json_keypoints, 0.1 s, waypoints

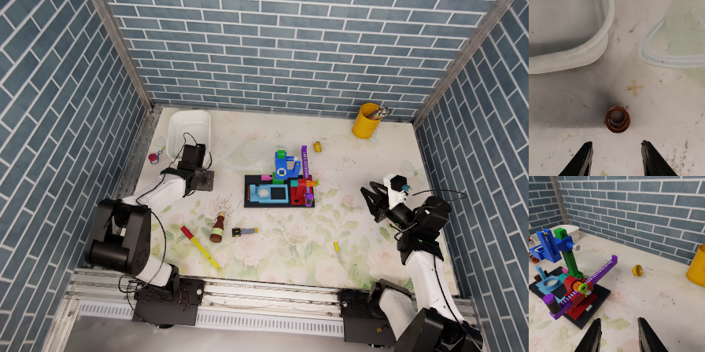R 297 -263 198, 79 58 -20, 60 -80 0, 33. L 357 262 69, 50 -1 -87, -1 -100 0, 45. Camera -107 35 911, 51 2 -86, 7 -100 2
{"right": {"points": [202.5, -333.5, 222.4, 281.1, -242.3, 197.9, 312.5, -284.6, 197.8]}, "left": {"points": [296.9, 263.0, 172.5, 356.6, 229.2, 68.8, 357.3, 294.6, 68.5]}}

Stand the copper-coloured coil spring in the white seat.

{"right": {"points": [202.8, -333.7, 222.0, 280.8, -242.0, 197.1, 312.4, -284.2, 196.8]}, "left": {"points": [311.7, 264.6, 153.5, 371.4, 226.8, 51.2, 375.1, 292.7, 50.2]}}
